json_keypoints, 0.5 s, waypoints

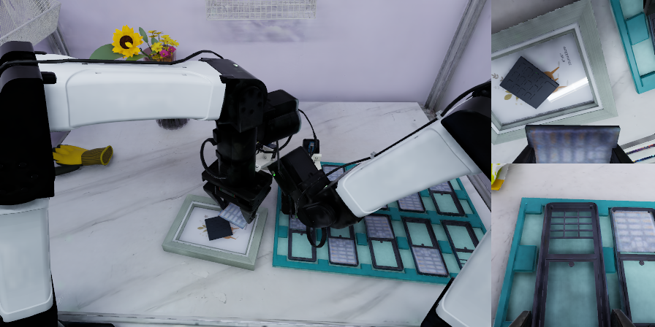R 315 -133 41, 77 -8 -64, -7 -100 3, 53. L 207 10 111, -1 3 -100, -51 -86 -2, 51. Camera -148 -32 558, 73 5 -68, 5 -100 -2
{"right": {"points": [223.1, -124.0, 117.9, 317.7, -96.4, 40.2, 312.7, -169.7, 42.8]}, "left": {"points": [208.8, 5.5, 231.4, 189.0, -21.1, 110.7, 225.0, 40.1, 112.2]}}

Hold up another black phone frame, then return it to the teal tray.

{"right": {"points": [228.2, -119.3, 131.4, 326.1, -96.3, 59.3, 321.3, -156.5, 58.9]}, "left": {"points": [208.8, 5.5, 231.4, 189.9, -19.5, 110.7, 224.1, 38.5, 112.1]}}
